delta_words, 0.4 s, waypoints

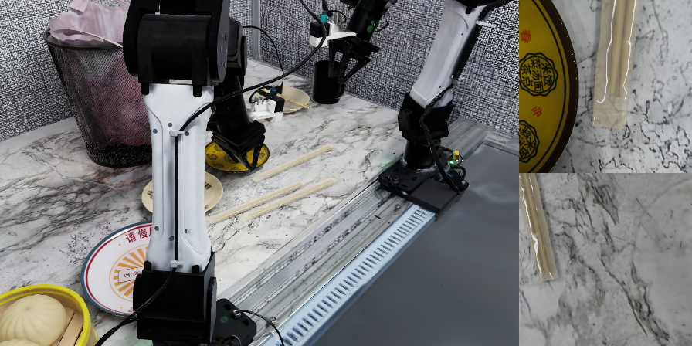R 176 367 923, -39 91 -18, -41 0 91, 33. L -29 456 707, 19 97 16, 68 -1 -74, 38. Camera 516, 0 57 82, 100 0 0

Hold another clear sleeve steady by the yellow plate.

R right 0 tipaway 0 open 1 L right 44 down 9 away 30 tipnear 1 ccw 2 close 1
